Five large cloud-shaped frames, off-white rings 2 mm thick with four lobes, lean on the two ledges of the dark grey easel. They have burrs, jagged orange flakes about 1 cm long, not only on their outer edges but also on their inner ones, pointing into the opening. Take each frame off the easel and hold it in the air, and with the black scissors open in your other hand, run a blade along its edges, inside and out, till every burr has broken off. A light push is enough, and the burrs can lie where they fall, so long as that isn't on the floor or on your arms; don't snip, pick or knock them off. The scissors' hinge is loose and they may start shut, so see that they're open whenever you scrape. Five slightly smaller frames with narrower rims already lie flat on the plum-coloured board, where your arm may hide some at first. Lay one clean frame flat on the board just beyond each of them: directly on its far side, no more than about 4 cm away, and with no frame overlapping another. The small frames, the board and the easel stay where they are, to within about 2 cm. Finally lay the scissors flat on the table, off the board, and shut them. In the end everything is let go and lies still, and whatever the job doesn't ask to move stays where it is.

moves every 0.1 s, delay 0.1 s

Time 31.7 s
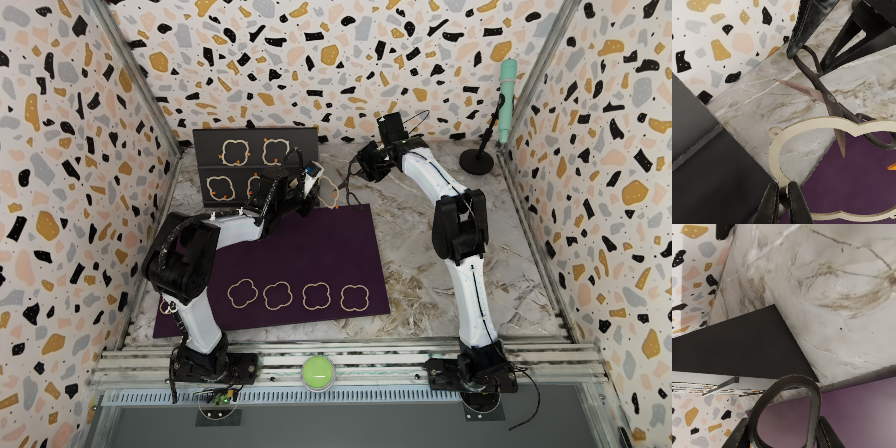C555 R510699436443571541551570450039 L482696416553541574573522435006

R488495490500489505490 L490485512508492500496
R484492486498488509490 L496486508507496498496
R482491483496488511490 L500486505506499497496
R489496488497493507490 L495501502500497501496
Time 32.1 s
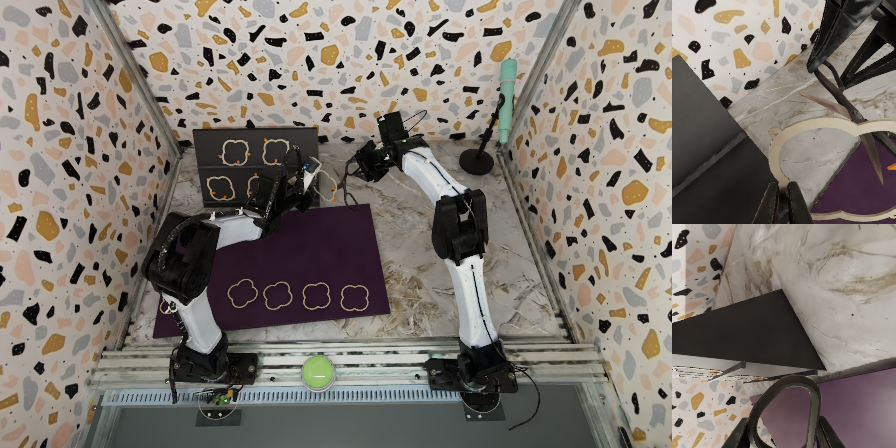C555 R507697434436567536549573452039 L481692419550536579576525440006

R496501495498497502490 L488516499494493504496
R501503499499500500490 L486519499492493505496
R503504500499501499490 L486520498492493506496
R503504500499502499490 L487520497492494506496
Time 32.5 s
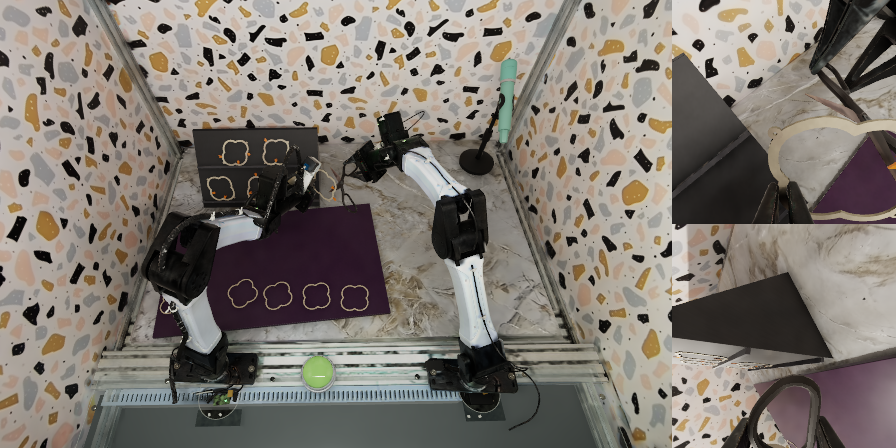C555 R505696433432566533548574453039 L480693419547538579577526442006

R502504500498503499490 L489519496492495505496
R502504500498503499490 L492518495492497504496
R502504500497503500490 L494519493492498504496
R507506504499505497490 L496517492492499503496
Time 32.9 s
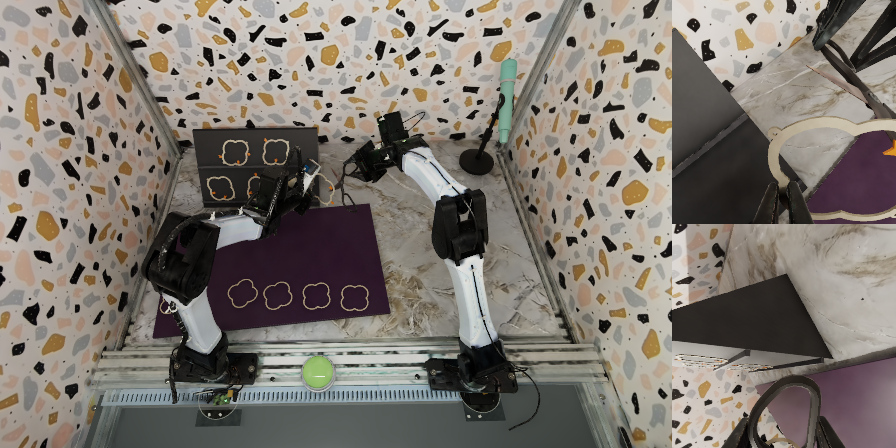C555 R505696433433566534547573451039 L478696418545543579577525442006

R511508507500508494490 L498516492493500502496
R518511512504509488490 L494514495494498503496
R524513516507509484490 L490512498496495504496
R518510511508503486490 L487501505501492503496
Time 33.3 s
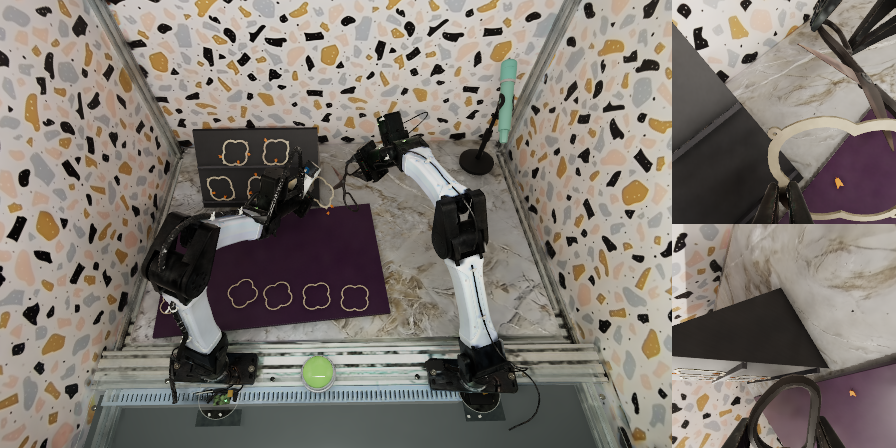C555 R508698435438569538548571449039 L478699417544547577577524441005

R509507505508496489490 L485490511507489502496
R498502497506491496490 L488484513509491500496
R491498491503488502490 L492479513511493498496
R485495486499488508490 L502479508509499496496
